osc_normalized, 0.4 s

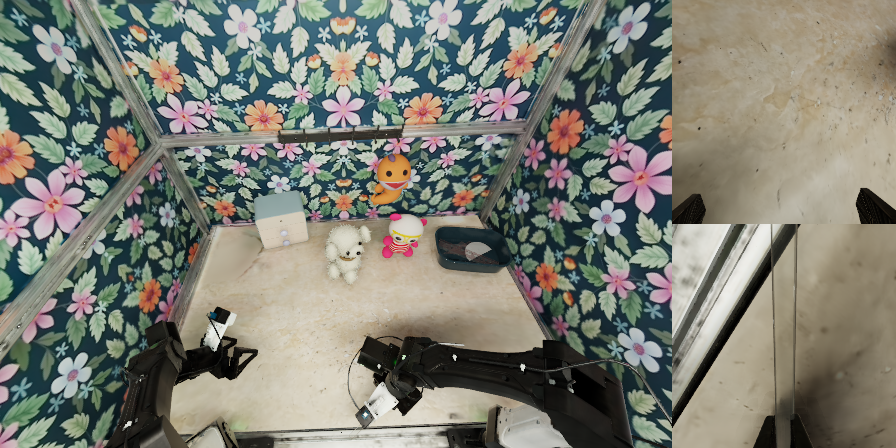R 101 -82 24, -9 8 -99, 82 57 -2, 9. L 214 295 91, 45 -60 -66, -48 -79 38, 91. Camera -47 37 824, 69 0 -73, -3 -100 -3

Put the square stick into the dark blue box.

[0.246, -0.228, 0.233, -0.001, -0.055, -0.118, 1.00, 0.000, 0.000, 0.000, 0.000, 0.000, 0.000, -0.99]
